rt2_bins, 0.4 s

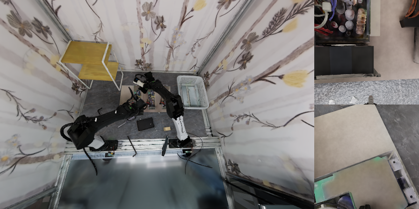R 479 50 73, 21 65 -73, 95 -33 -2, 0. L 261 42 63, 31 -15 -94, 1 -99 16, 5. Camera -5 -37 856, 38 -9 -92, -2 -100 8

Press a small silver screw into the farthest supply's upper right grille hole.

0 128 128 128 128 128 128 255 134 127 127 128 128 128 250
